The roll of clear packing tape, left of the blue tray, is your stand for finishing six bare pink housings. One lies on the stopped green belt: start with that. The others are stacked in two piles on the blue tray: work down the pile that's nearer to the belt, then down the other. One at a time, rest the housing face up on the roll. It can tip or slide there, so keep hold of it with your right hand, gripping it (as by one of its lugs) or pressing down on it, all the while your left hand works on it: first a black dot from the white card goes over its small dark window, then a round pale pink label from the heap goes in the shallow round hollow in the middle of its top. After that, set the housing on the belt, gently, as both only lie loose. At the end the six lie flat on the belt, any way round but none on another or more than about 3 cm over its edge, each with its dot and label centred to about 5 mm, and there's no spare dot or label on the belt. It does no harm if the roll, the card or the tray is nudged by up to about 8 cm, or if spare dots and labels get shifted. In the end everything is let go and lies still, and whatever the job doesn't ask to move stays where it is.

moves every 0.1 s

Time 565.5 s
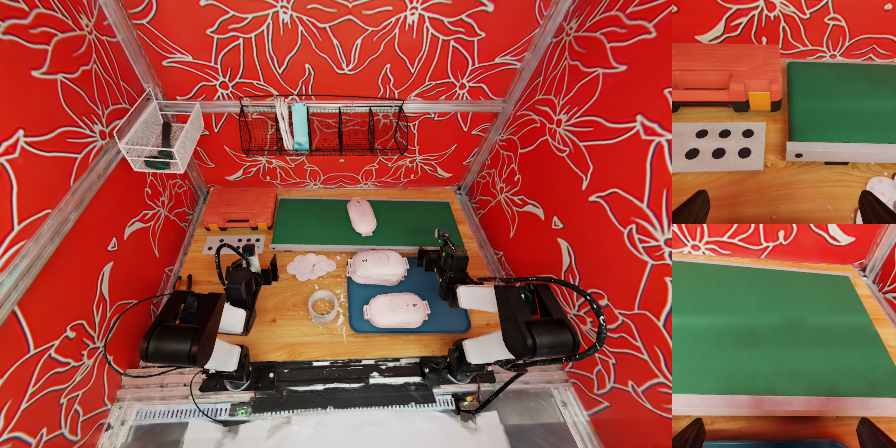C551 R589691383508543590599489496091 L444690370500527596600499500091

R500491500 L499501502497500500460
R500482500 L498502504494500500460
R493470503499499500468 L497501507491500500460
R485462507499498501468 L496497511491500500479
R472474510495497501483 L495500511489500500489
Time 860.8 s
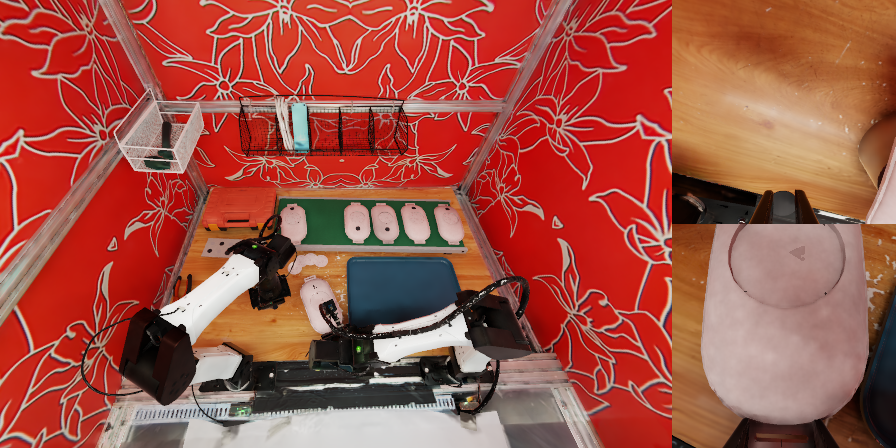C551 R501698312474580554591502541037 L462687326499600498593502536016

R504502500 L501494500
R504502500 L501496502
R504502500 L502496503
R503502501 L502496504
R502501501 L501497503
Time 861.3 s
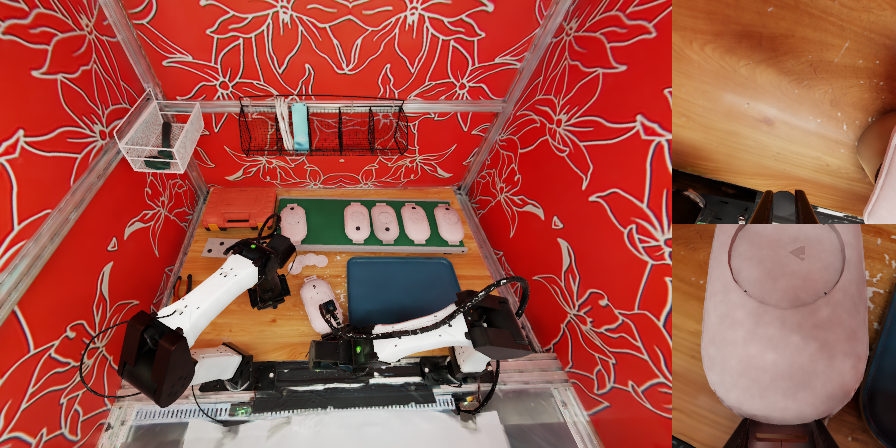C551 R501698312474580554591501541037 L462686326499600499593501537016

R502501501
R502501501
R502501500
R502501501
R502501501
R502501500
R502501500
R502501500
R502501500
L509500510
R502500500 L518499519
L527499529
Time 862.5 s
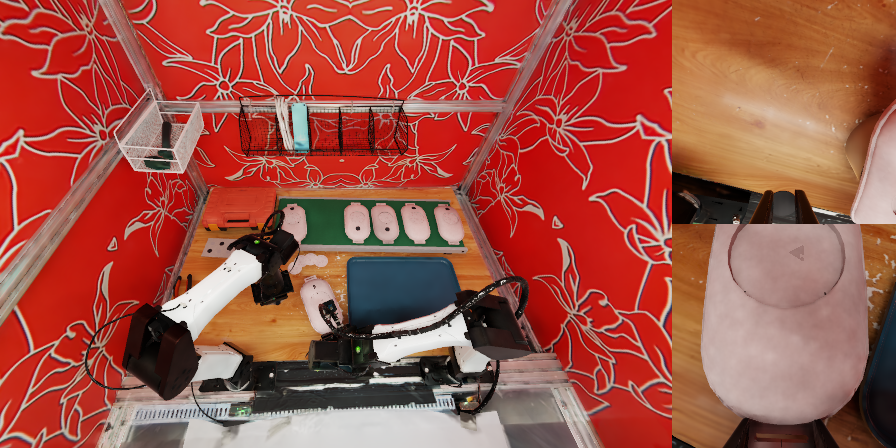C551 R501698312475580554591501541037 L465684330499600498594501535016

L531501532
L526501528
L529502526
L532503523
L530505520
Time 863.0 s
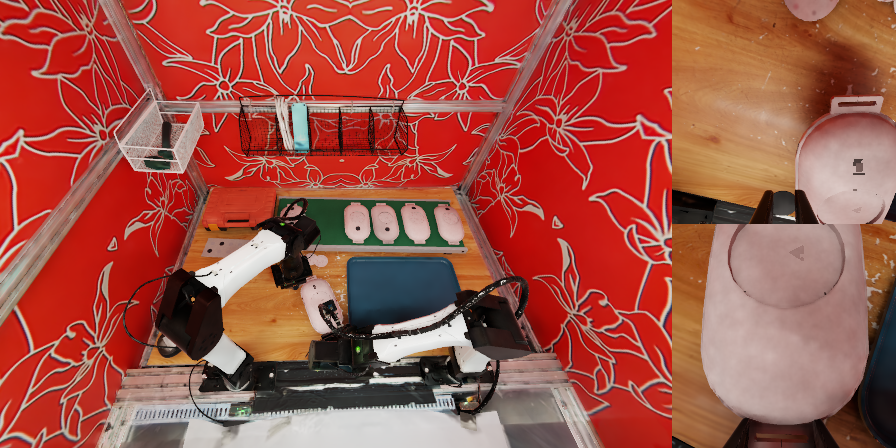C551 R502698312475580554591501541037 L477683341499600499594501534016

L529507514
L525508509
L524508506
L521508506
L517507505
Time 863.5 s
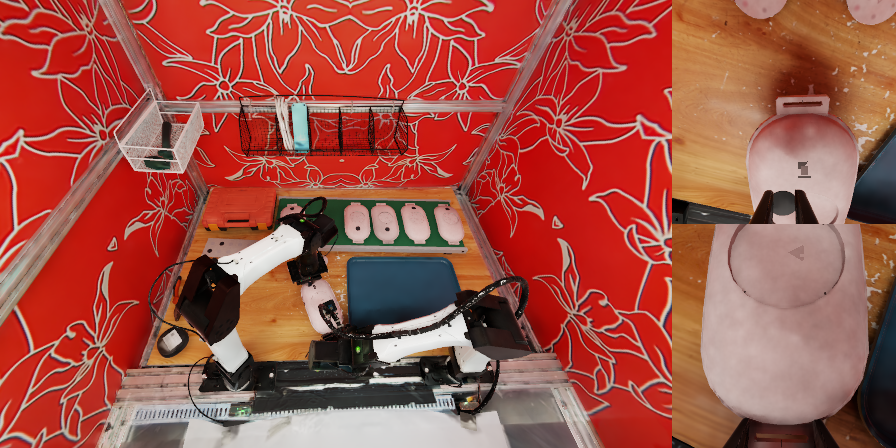C551 R502698312475580554591501541037 L487685343499600499594501534016

L514507505
L509509503
L505511502
L502512502
L501513501
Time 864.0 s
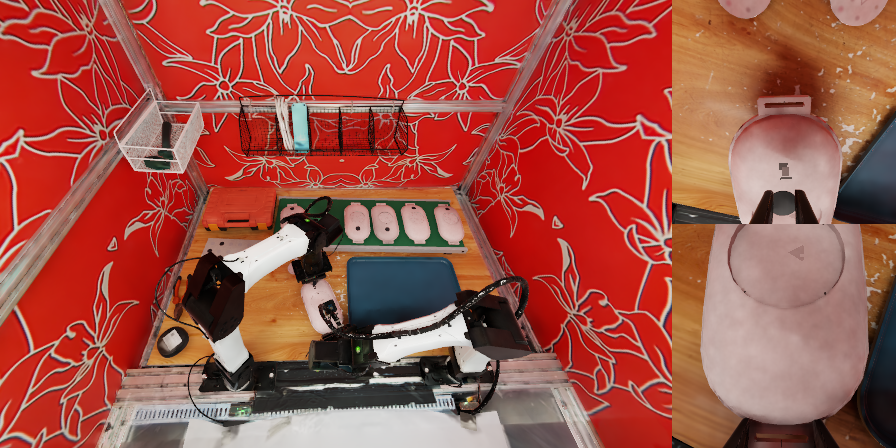C551 R502698312475580554591501541037 L489685345500600500594500535016

L501514500
L500515499
L499516498498499502500
L498517497497499502500
L498516497497499502500
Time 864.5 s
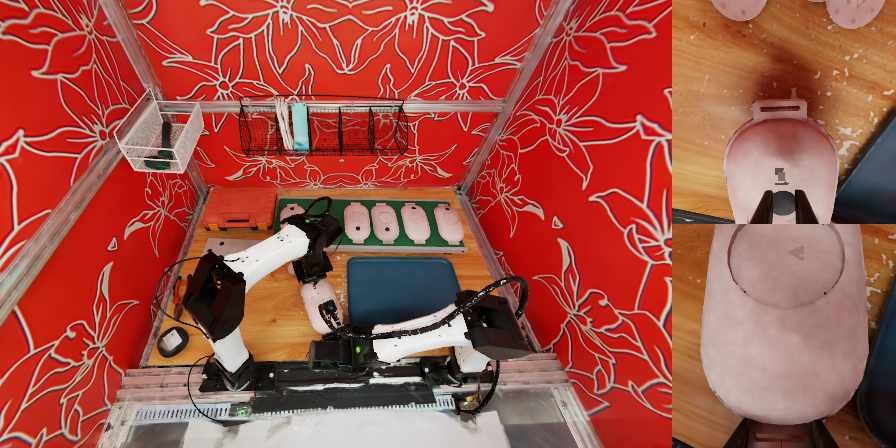C551 R502698312475580554591500541037 L490686345501600501593499536016

L498515497497499502500
L498515497498499502500
L498515497497499502500
L498515497497499502500
L498513498498499502500
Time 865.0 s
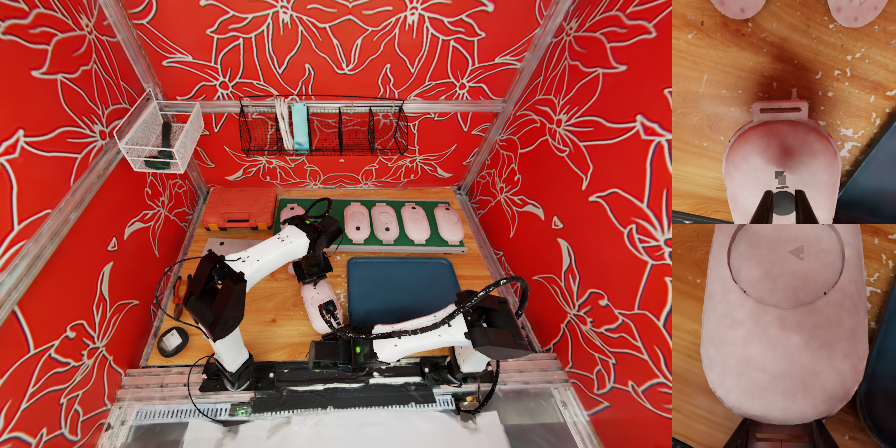C551 R502698312475580554591500541037 L490687345501600501593499536016

L498513498498499502500
L498513497498499502500
L498513497497499502500
L498510498498499502500
L499506499
L500502499
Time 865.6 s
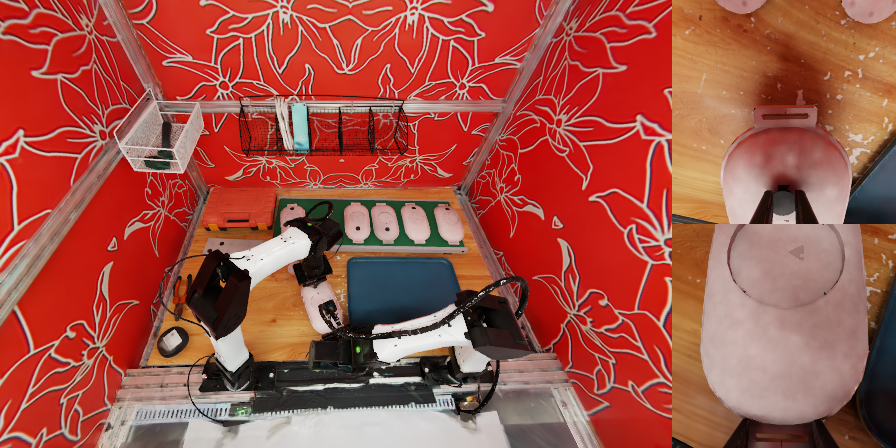C551 R502698312475580554591500541037 L489690344499600499593501536016

hold
hold
hold
L501499499
L502497498
L502497498
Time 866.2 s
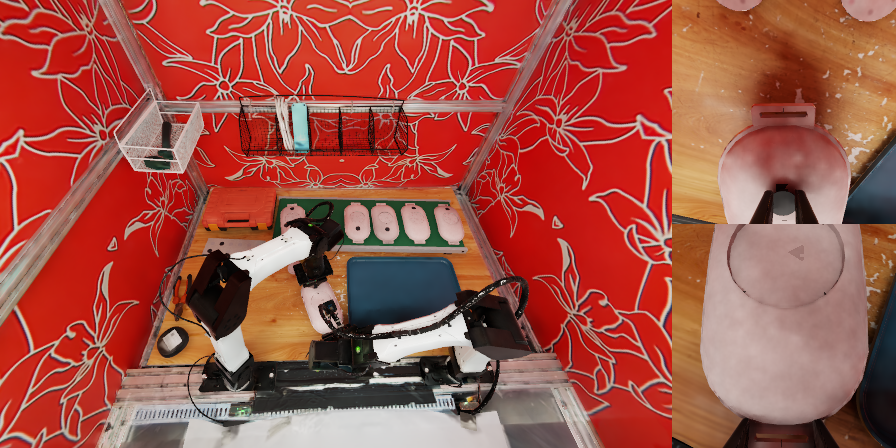C551 R502698312475580554591500541037 L490690344499600499593501536016

L501498499
L499498500
L499497501
L499497501
L499497501
L499498501
L499498501
L500498501
L500497501
L500498501
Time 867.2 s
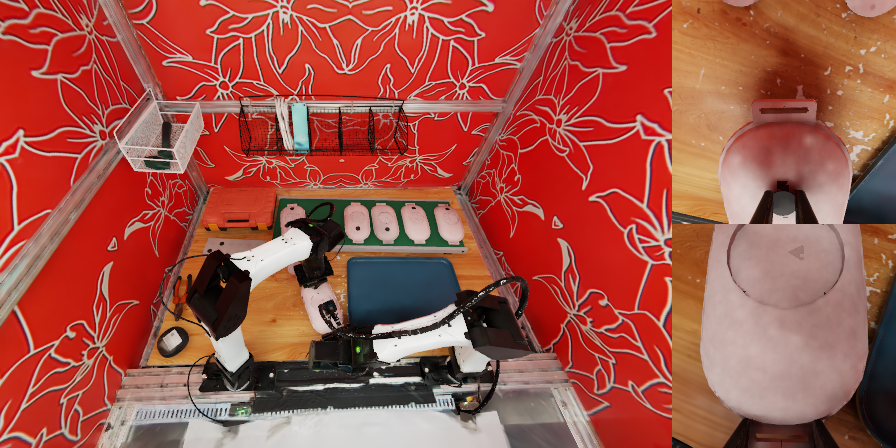C551 R502698312475580554591500541037 L490690344499600498593502536016

L501498501
hold
hold
hold
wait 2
L500500501500500500514
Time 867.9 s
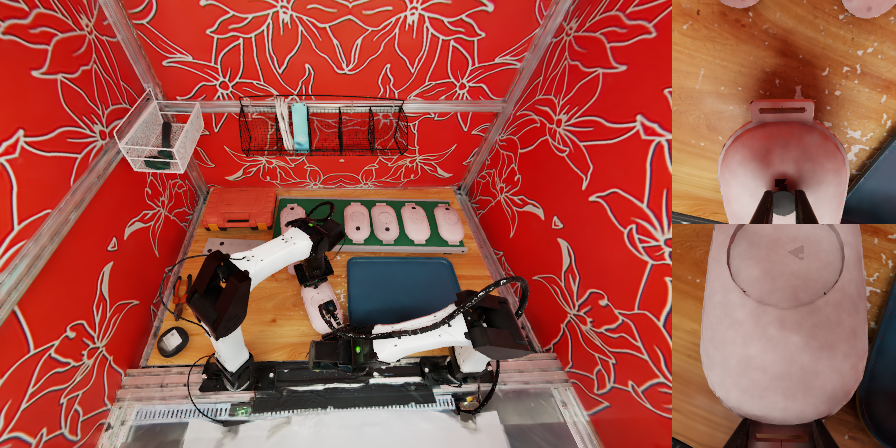C551 R502698312475580554591500541037 L490689344499600499593501536018

L500500501500500500511
L500500500500500500506
hold
hold
hold
L497488500500500500538
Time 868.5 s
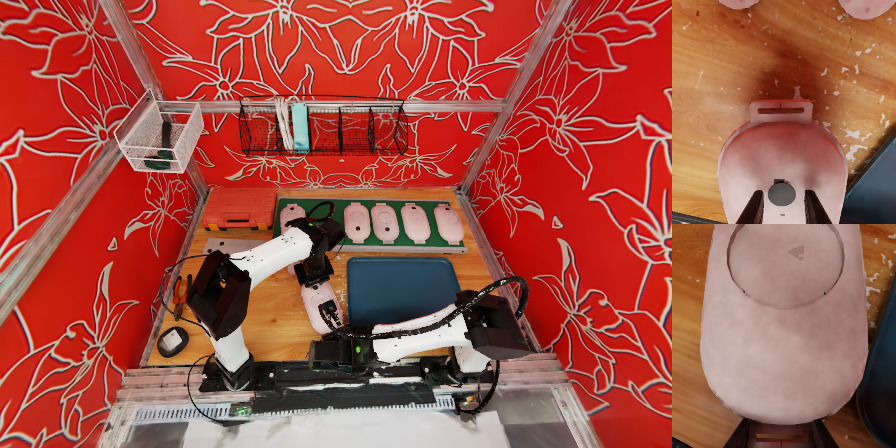C551 R502698312475580554591500541037 L490689344499600499593501536036

L495475500500500500538
L482479506500506500520
L469489511500511500500
L465498510499512501500
L470505512499518501500
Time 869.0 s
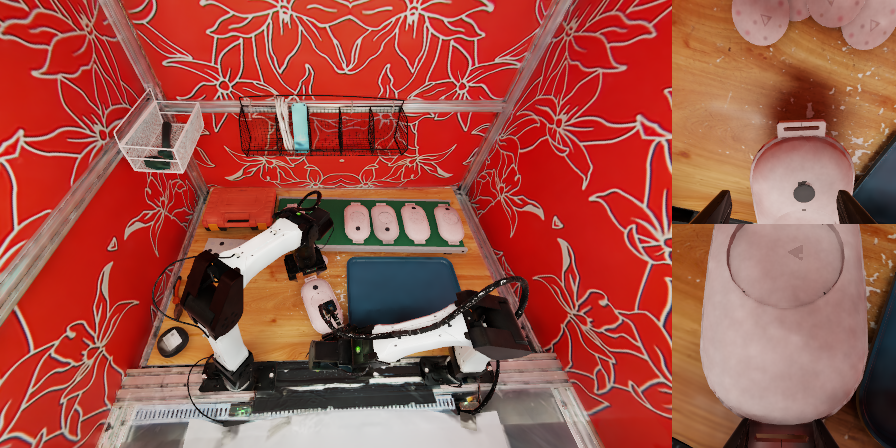C551 R502698312475580554591500541037 L483684349499600499595501532065

L477509513500524501500
L480513517500528500500
L482516521500530500500
L486520524500531500500
L489521526500531500500
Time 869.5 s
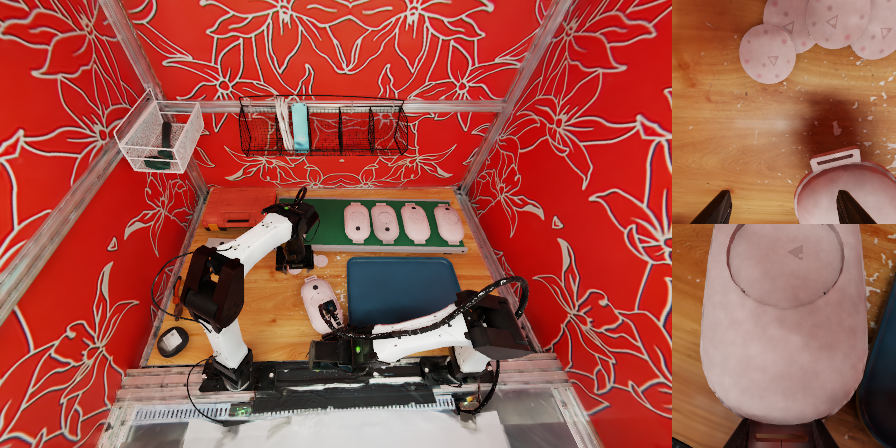C551 R502698312475580554591500541037 L474688354498600497600502503065

L492518528501531500500
L493515530502531499500
L494513531503531498500
L494512529502529498500
L496510523502523499500
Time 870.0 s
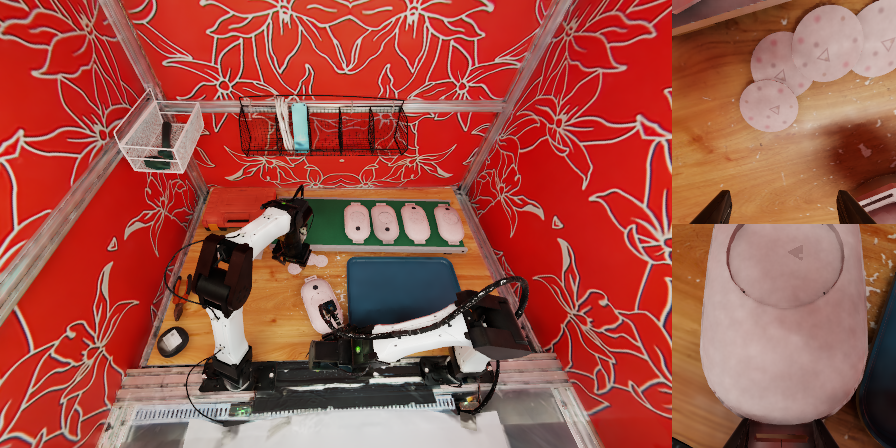C551 R502698312475580554591500541037 L470694363498600497596501471065

L498511518502518499500
L499512513502514498500
L499513512502511498500
L499514511501508498500
L499514509501507499500
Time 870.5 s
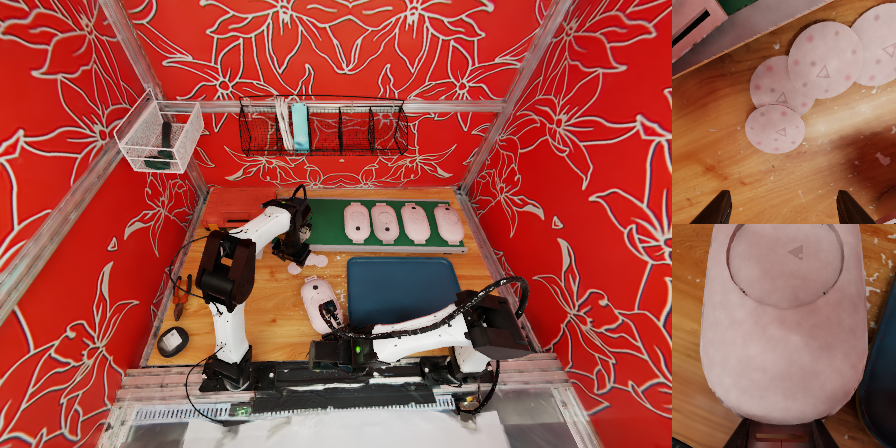C551 R502698312475580554591500541037 L469697366498600499591501458065

L499515508500506499500
L499514508500506499500
L499513507500505499500
L499510506501504498500
L499507505501503498500
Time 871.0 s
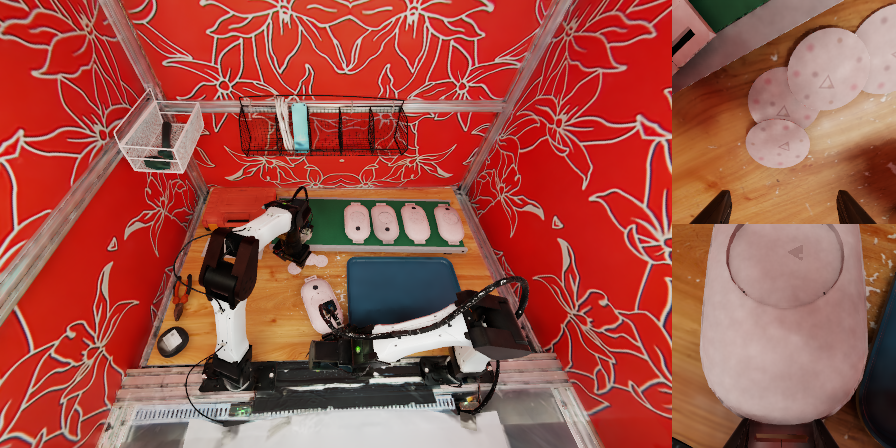C551 R502698312475580554591500541037 L469699368498600499588502453065

L499506503
L499506502
L500506501
L500506500
L500506499
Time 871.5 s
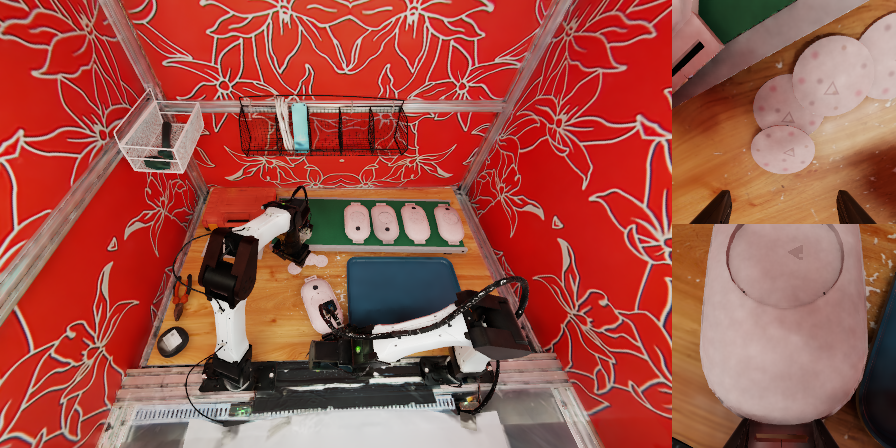C551 R502698312475580554591500541037 L469700369498600500588502452065

L500504499
L501503499
hold
hold
hold
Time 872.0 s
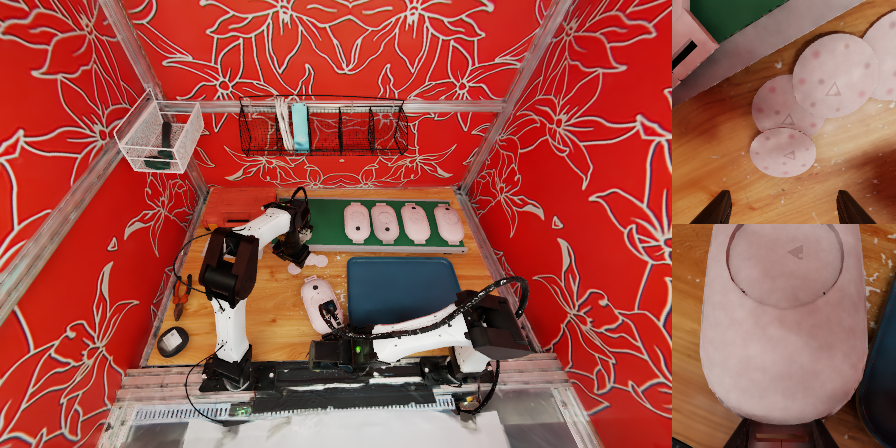C551 R502698312475580554591500541037 L469701369498600500587501452065

hold
L500505500
L499511501
L499516501
L499517502
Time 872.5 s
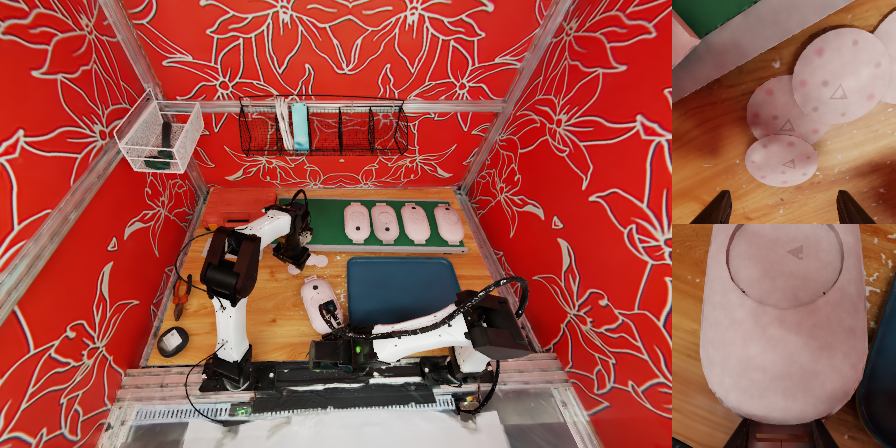C551 R502698312475580554591500541037 L468704368498600498588501452065

L500511503
L501507504
L501506504
L500508503
L500510502
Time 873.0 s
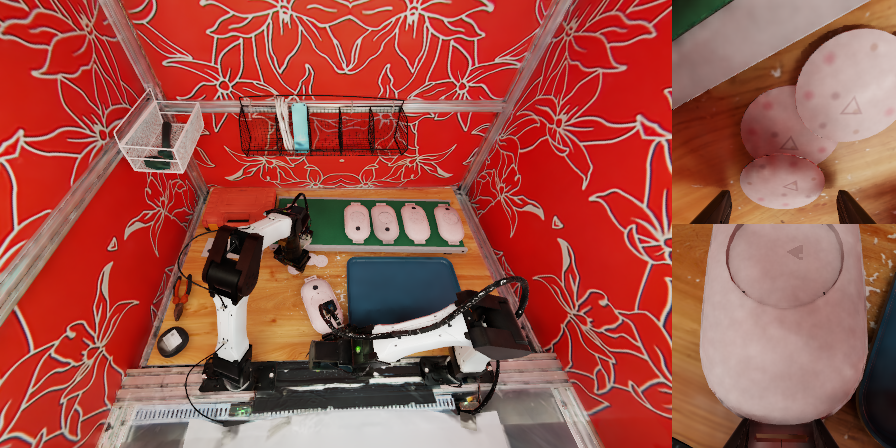C551 R502698312475580554591500541037 L468708368498600499588501452065

L500507502
L500506503
L500506503
L500506502
L500506502
L500506502
L500505502
L500505502
L500506502
L500506502
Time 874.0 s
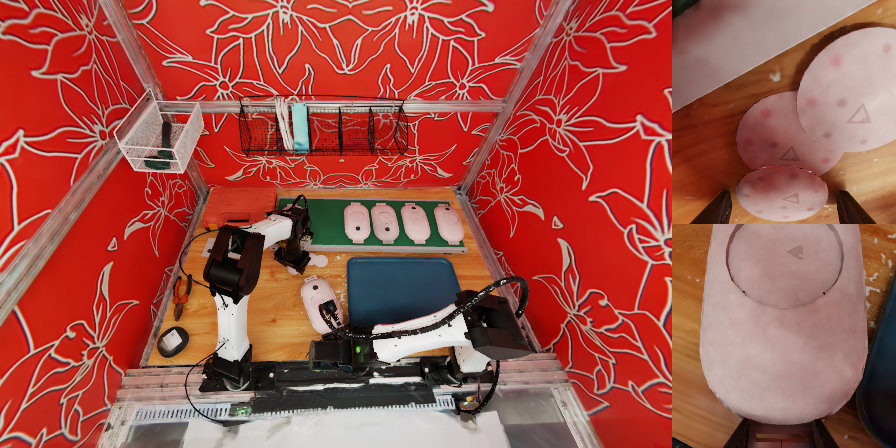C551 R502698312475580554591500541037 L468710368498600499588501452065

L500506502501500500477
L500506502501500500477
L501504501500500500488
L501504500500500500494
L501504500500500500494
L501504500500500500494
L501504500500500500504
L501504500
L501504500
L501504500
L501504500
L501505500
L501504500
L501504500
L501504500
L501504500
L501504500
L501504500
L501504500
L501492500
L501479500
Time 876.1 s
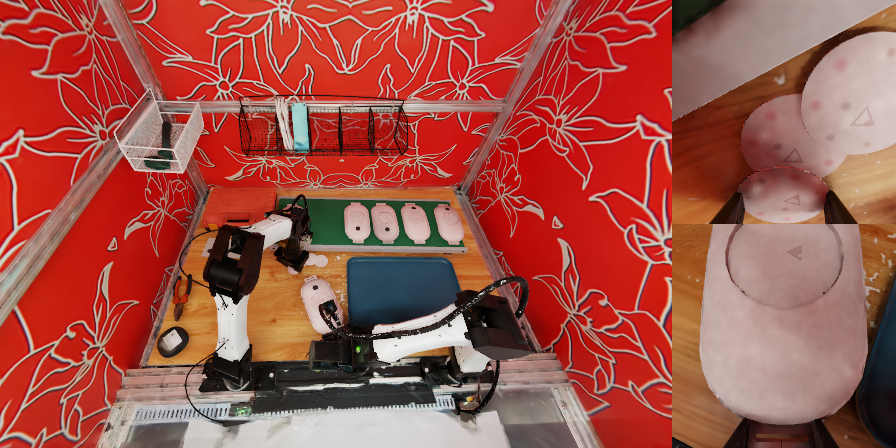C551 R502698312475580554591500541037 L468710369498600499588501452049

L501461498500499500500
L503444498501497500500
L506437488501490499500
L508435475501484499500
L509447463500478499500
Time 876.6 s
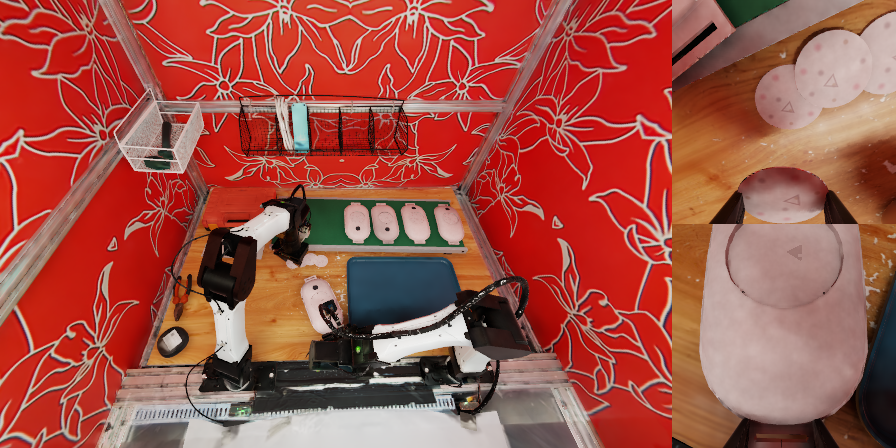C551 R502698312475580554591500541037 L469696366498600499591501460049

L511459458499475500500
L511472457498473500500
L509481455497471500500
L509484456497470500500
L510483458498470500500
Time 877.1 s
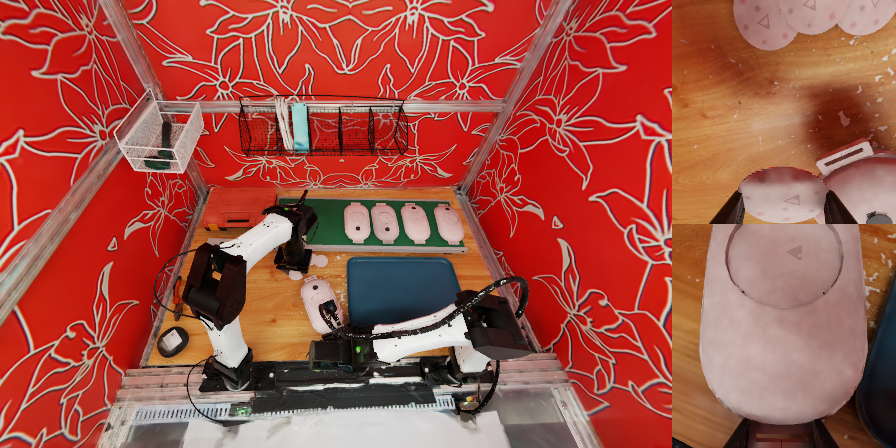C551 R502698312475580554591500541037 L475689351499600495599501487049

L513482459499470499500
L515483459499470499500
L520484459499470500500
L525485461499470500500
L519487471500476500500
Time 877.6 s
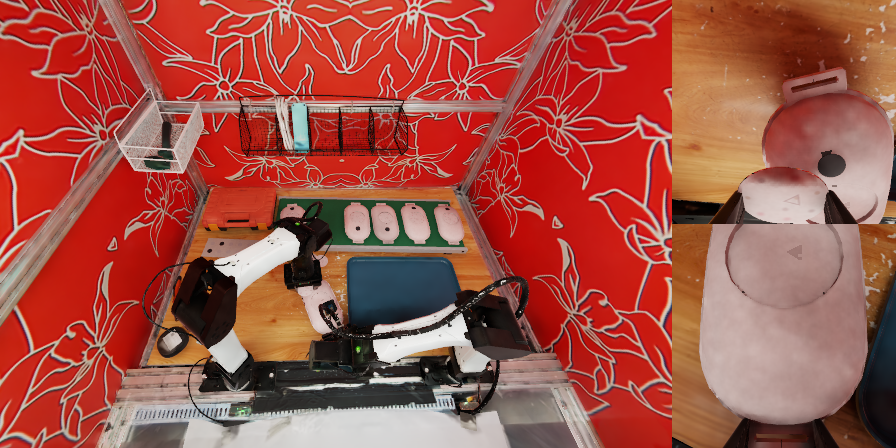C551 R502698312475580554591500541037 L484686337501600492599501517049

L519489478500480500500
L519490483500484500500
L521490486500487500500
L522490489501489500500
L519491494501491500500
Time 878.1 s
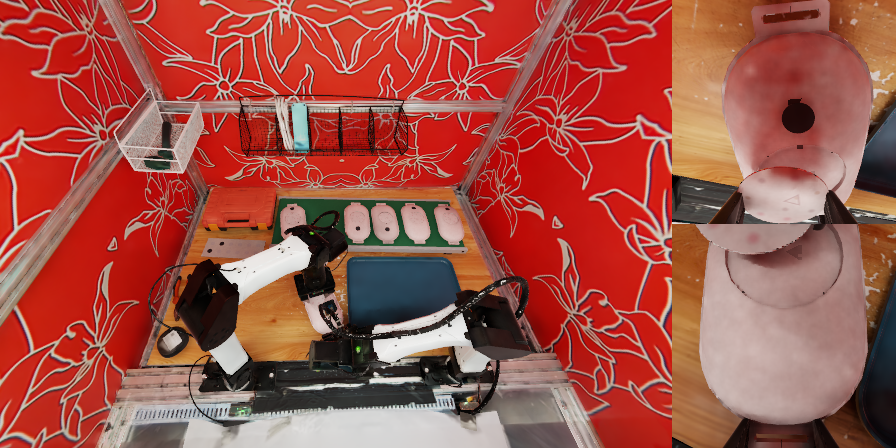C551 R502698312475580554591500541037 L493686331502600491595501531049

L514492496501492501500
L508494498501494501500
L504496500502496500500
L502497500502497500500
L502499500
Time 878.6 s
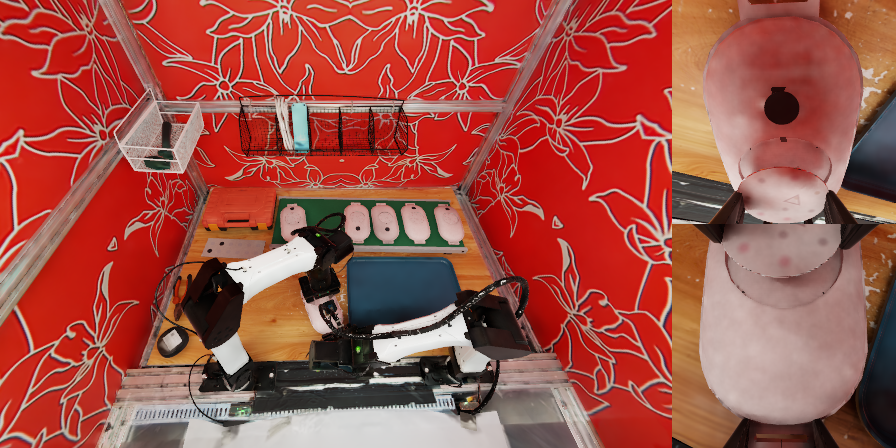C551 R502698312475580554591500541037 L495687331502600491594501535049

L500501499
L499502499
L499501498
L500501499
hold
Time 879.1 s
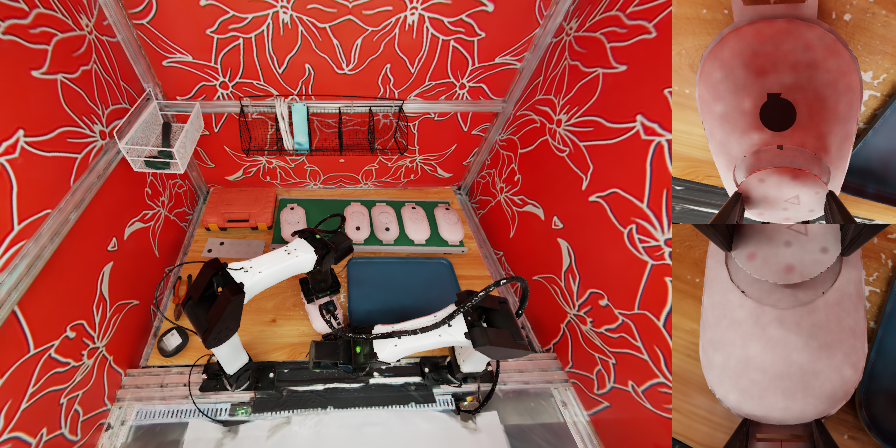C551 R502698312475580554591500541037 L496688331503600491593501535049

L499501498
L499500498
L498500497
L499499498
L499499498
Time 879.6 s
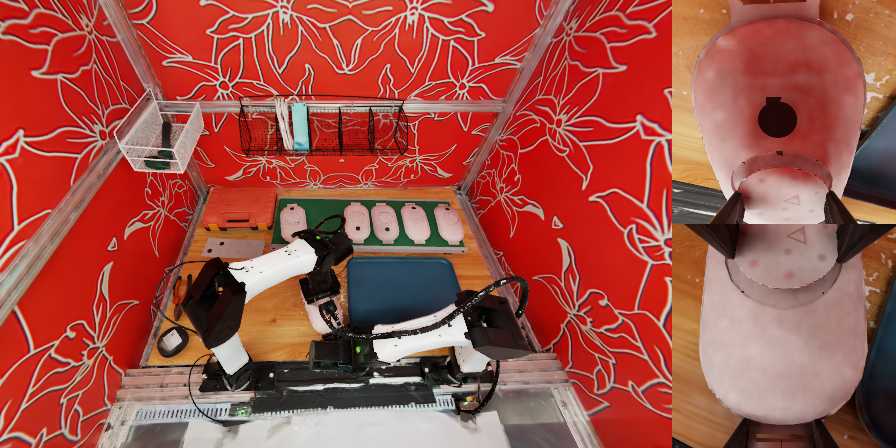C551 R502698312475580554591500541037 L496689331503600491593501536049

L499498498
L499498498
L498498498
L498498499
L497498499
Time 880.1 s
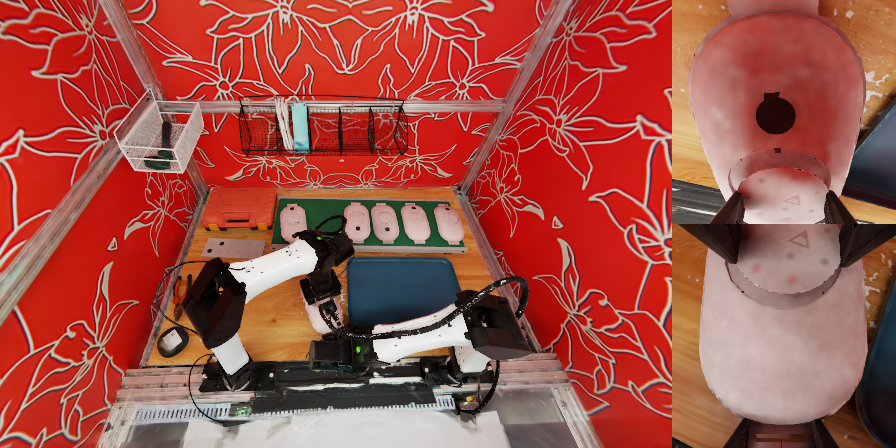C551 R502698312475580554591500541037 L496689331503600492593501536049

L497498499
L497498499
L498498500
L499498500
L499498500
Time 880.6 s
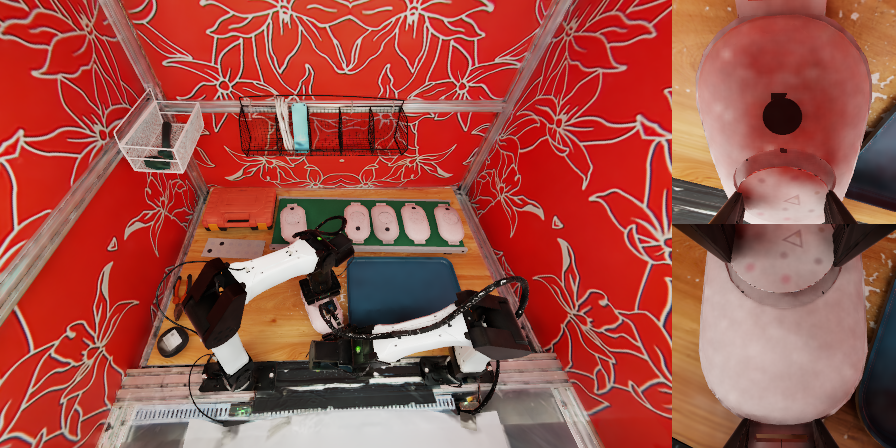C551 R502698312475580554591500541037 L495689331501600492593502537049

L500498500
L500498500
L500498500
L500498500
hold
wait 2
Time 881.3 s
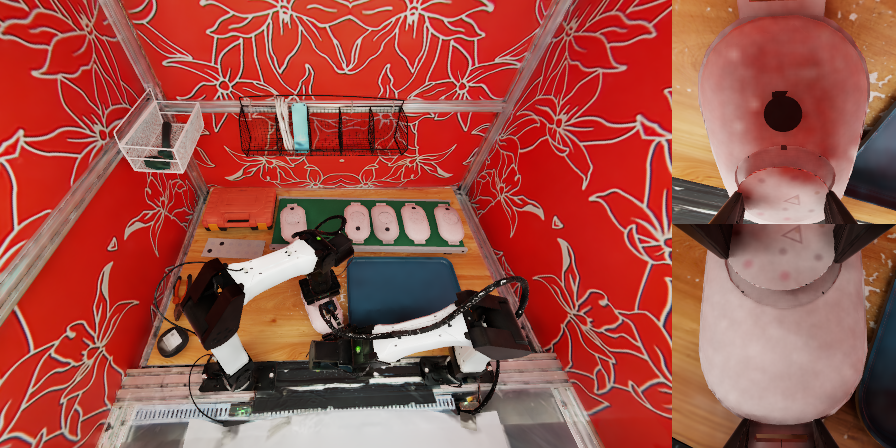C551 R502698312475580554591500541037 L495689331501600492593502537049

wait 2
L500501501
L500502501
L500503501
L501504501
L501504502
L502503502
L502502502500500499514
L503502502500500499510
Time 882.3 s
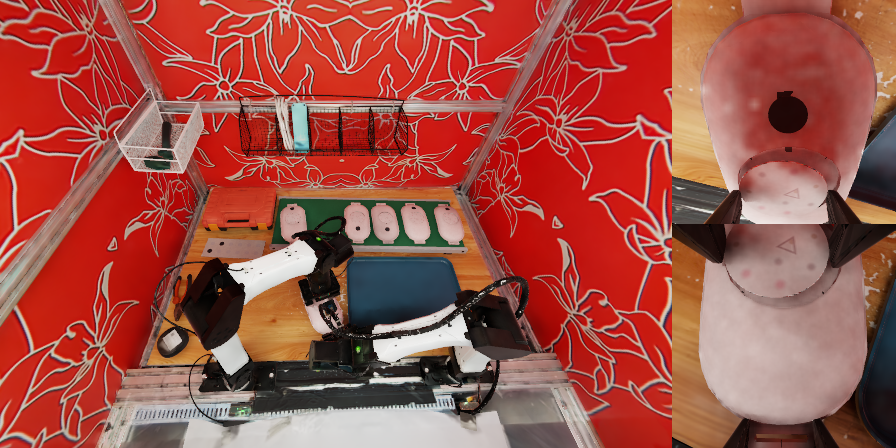C551 R502698312475580554591500541037 L495689330501600492593502537057

L503502502501500499505
L503502502
L502502502
L501501502
hold
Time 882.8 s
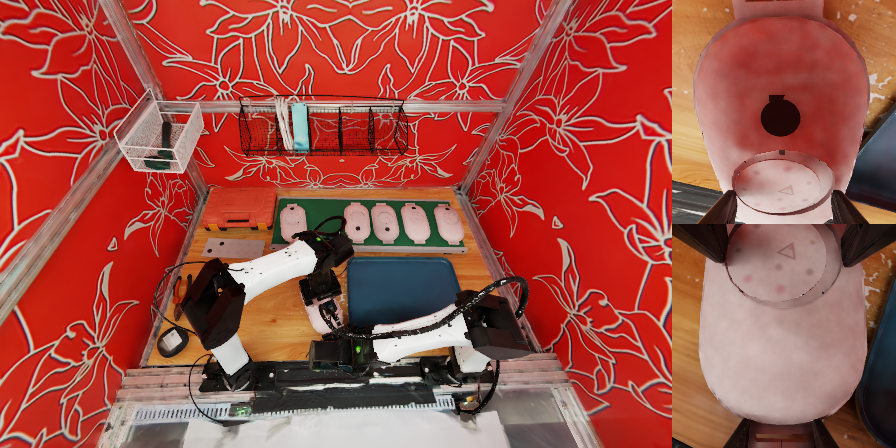C551 R502698312475580554591500541037 L496689331502600493593501537059

L497490499
L494480498
L480480495
L467480494
L455485492500501500500
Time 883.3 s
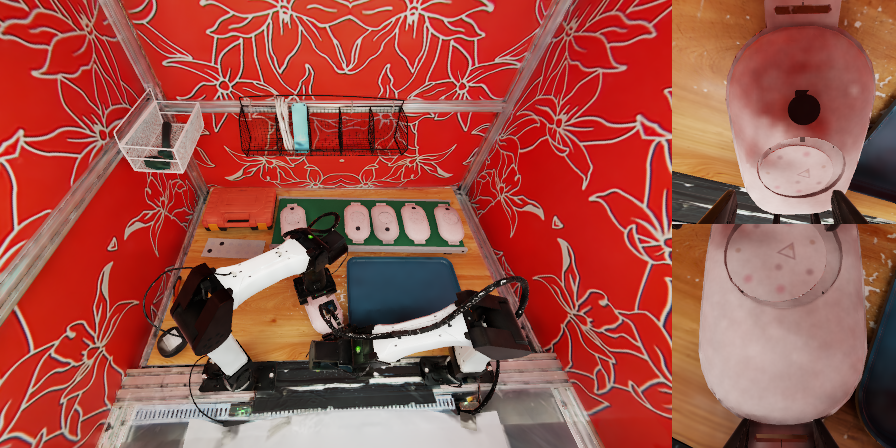C551 R502698312475580554591500541037 L490685330503600494593499538059

L461492490
R499495501 L462497489499504502472
R499490502501500501490 L461499489500506502472
R498484503502500501490 L454498488501506502486
R498483502 L464496491501506502500
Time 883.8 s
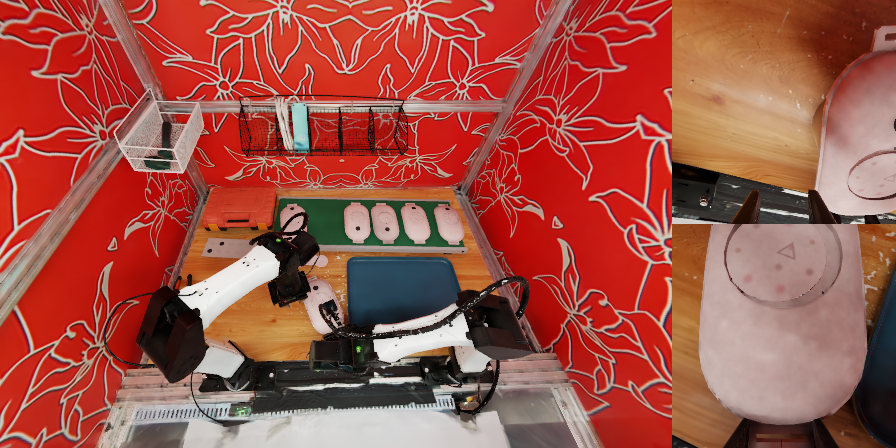C551 R503698312477581554591499541037 L475684327503600494593499536031

R495476505504500503490 L464497491501508502500
R493469508505500504490 L461499491501510503500
R490462510506501506490 L454500489502510503500
R487462510506501507490 L463498490502510503500
R486463519507502508490 L464498489502511503500
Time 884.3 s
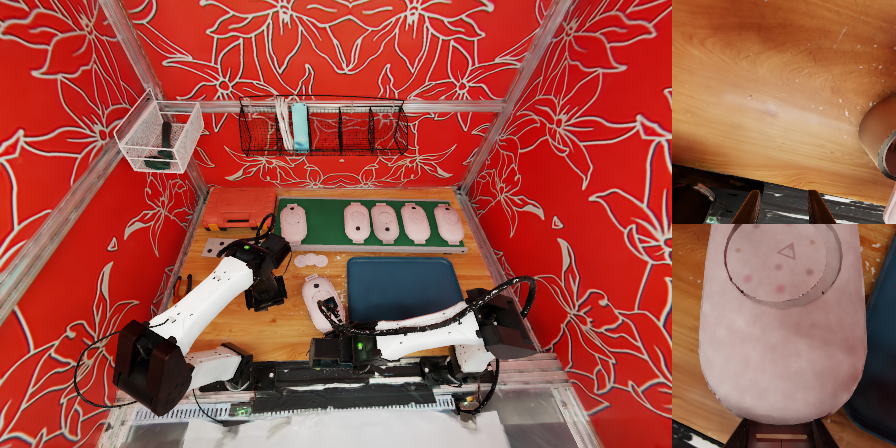C551 R504693312478582553591497542037 L460683324502600498595499530031

R488464528508503507490 L462499489501512503500
R489465533508504507490 L459500489501511503500
R488468541508504507490 L472499491500510502500
R486472547508505507490 L487499494499509502500
R486476540507504507490 L496500496499507501500
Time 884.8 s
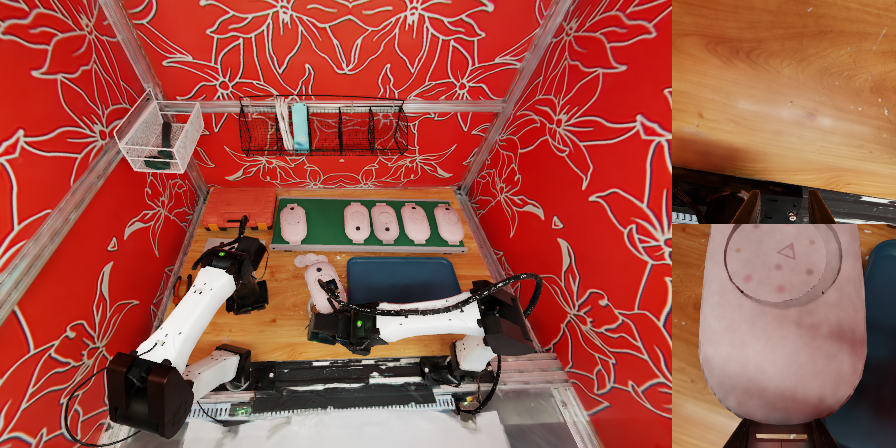C551 R504688324482581556593496536037 L449683321500600500597500522031

R483478541506504507490 L497500497499504501500
R481482543506503507490 L497500497
R481485536506502507490 L498500498
R482487542506504506490 L498500498
R481487544506504506490 L498500499
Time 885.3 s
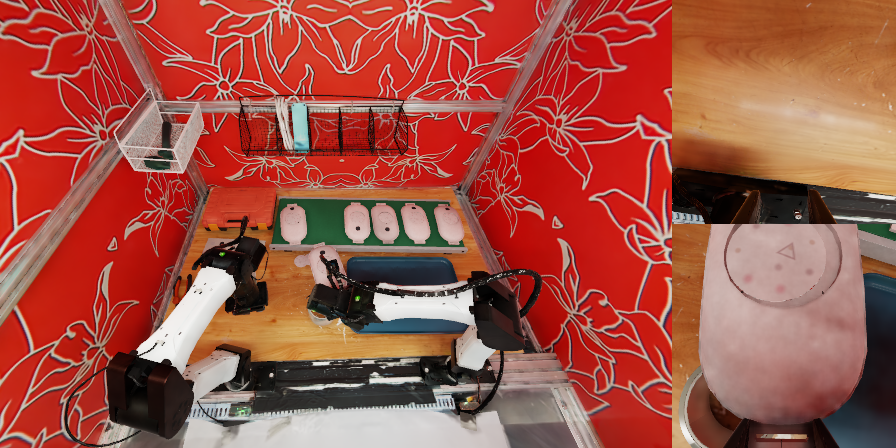C551 R504687336485580558595496531037 L449683321500600499598500519031

R480486538505503506490
R482486543506504507490
R482486545506504506490
R481486540506503506490
R482486545507504506490
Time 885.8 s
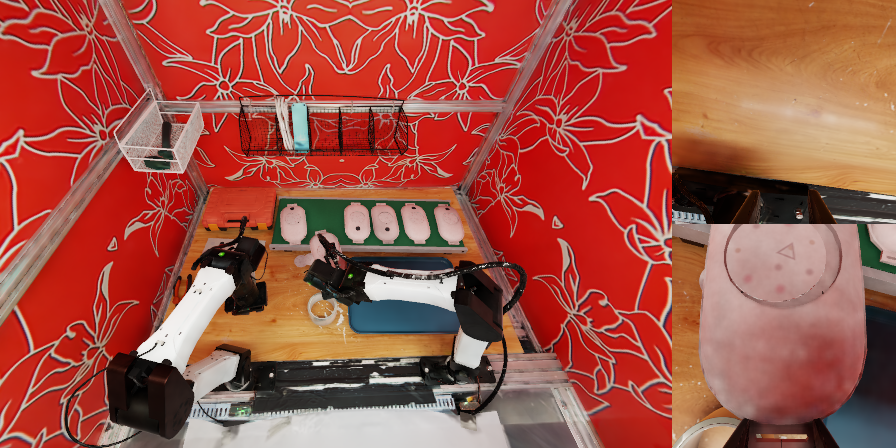C551 R502687350489581558597496525037 L449683321499600499598501520031

R483486547507504506490
R483486541507503506490
R483486545507504506490
R484486547507504506490
R483486542507504506490
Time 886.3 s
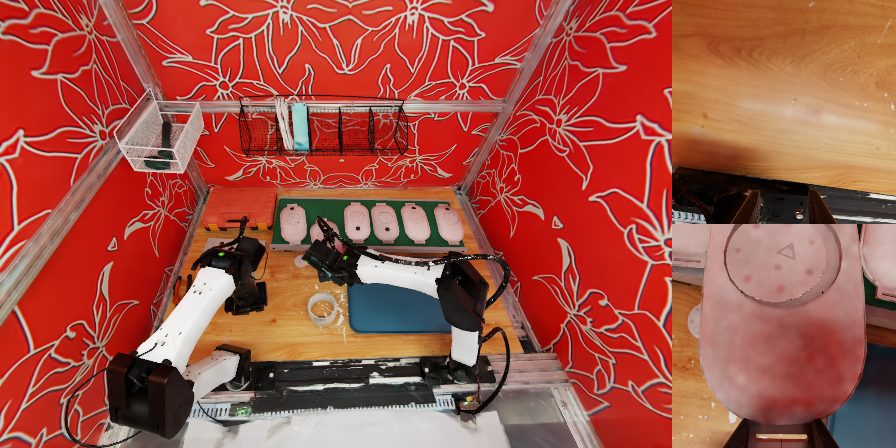C551 R500687363491580559598497520037 L449683321499600499598501520031

R487487546506505505490
R487487548506505504490
R487487541506504504490
R489488543506504503490
R491490544506504503490
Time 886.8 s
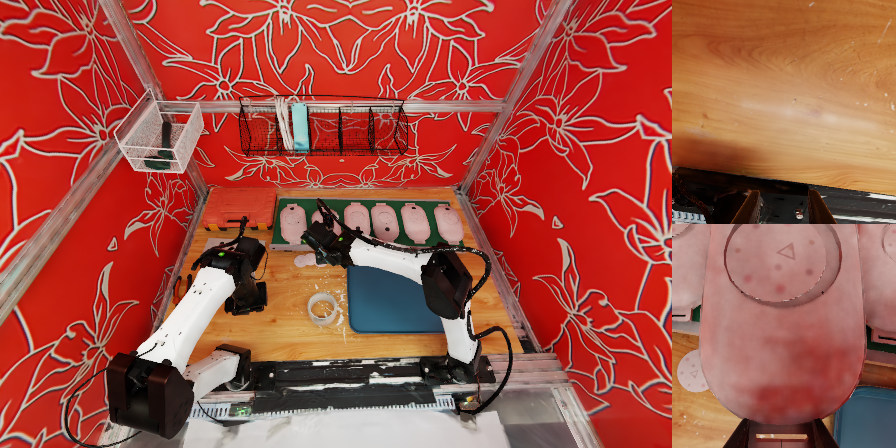C551 R499686376493580560599498514037 L449683321499600499598501520031

R489489550506505503490
R491490553506506503490
R493495551506506502490
R493501548506505502490
R494512536505504501490
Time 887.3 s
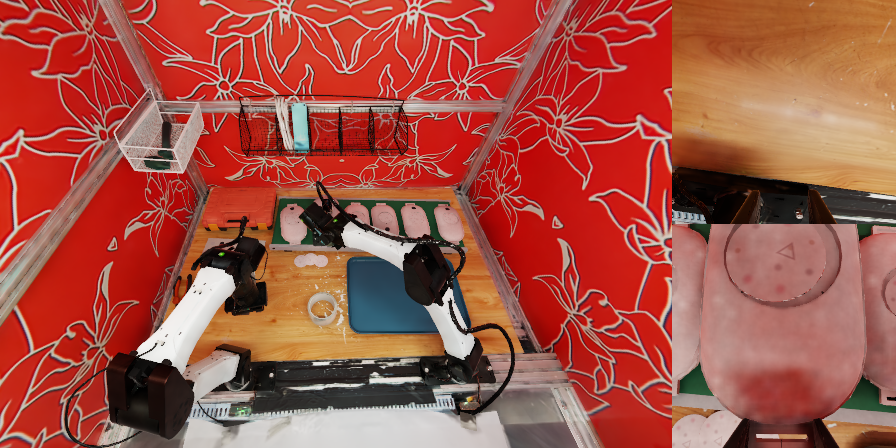C551 R497688393497580560600498507037 L449683321499600499598501520031

R494519526505502501490
R494514517505501502490
R491507514506501503490
R492505512506501504490
R492507511505501504490
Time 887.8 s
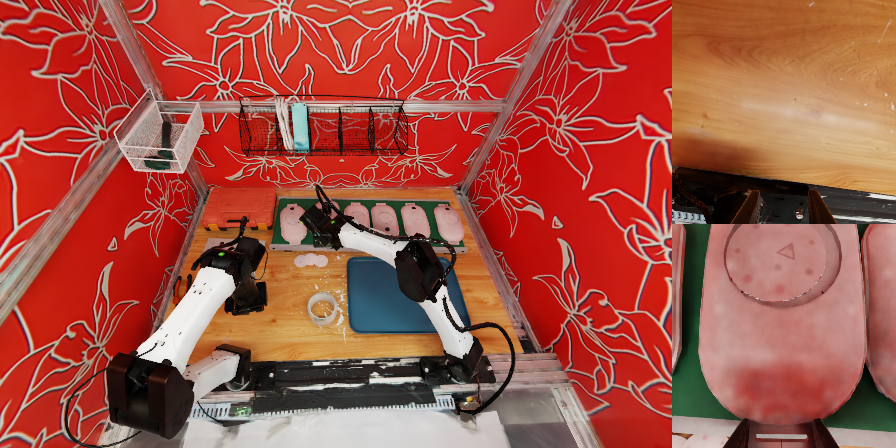C551 R498695394499581558600497506037 L449683321499600499598501520031

R493511509504501503490
R492510509503501503490
R492509510504502504490
R492508510504502504490
R493507509504502504490
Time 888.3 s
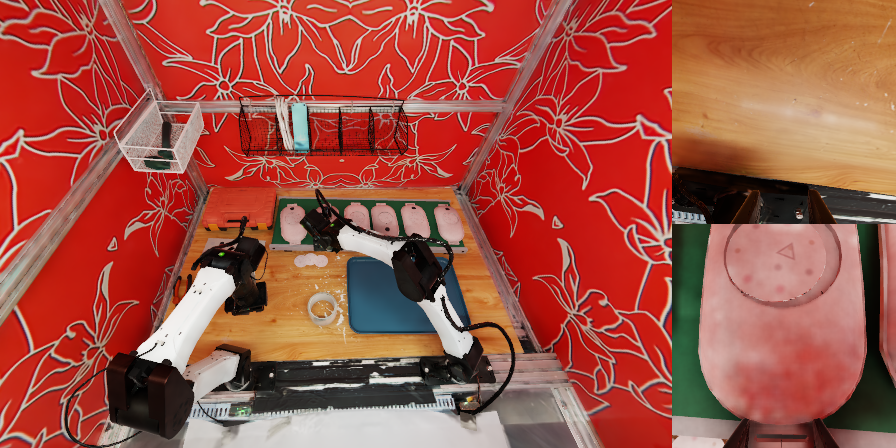C551 R498699393499583556600496507037 L449683321499600499598501520031

R493507510505502504490
R493507509504502503490
R493505510505502503490
R493505510505502503490
R493505510505502503490
